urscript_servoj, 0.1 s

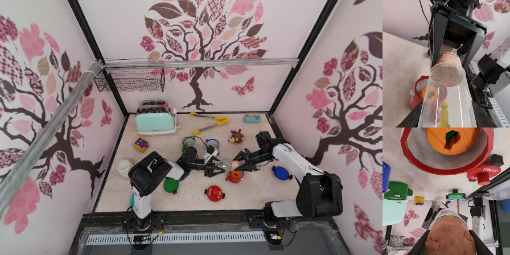R joints 4 80 56 -63 -51 94, 220 -160 151, -2 78 -63, -100 -2 2, 47. L joints -44 108 41 58 52 -17, 218 -86 136, -10 -99 -11, -92 4 39, 53. Camera -139 68 879, 65 0 -76, -2 -100 -1
servoj([0.0707, 1.4046, 0.9733, -1.1032, -0.8873, 1.6418]) # right
rq_move(130) # right
servoj([-0.7727, 1.8915, 0.7171, 1.0076, 0.8991, -0.2899]) # left
rq_move(113) # left

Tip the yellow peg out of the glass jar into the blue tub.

servoj([-0.0107, 1.4202, 1.0031, -1.1912, -0.8164, 1.5402]) # right
rq_move(252) # right
servoj([-0.7539, 1.8952, 0.6904, 0.9987, 0.9039, -0.2948]) # left
rq_move(222) # left
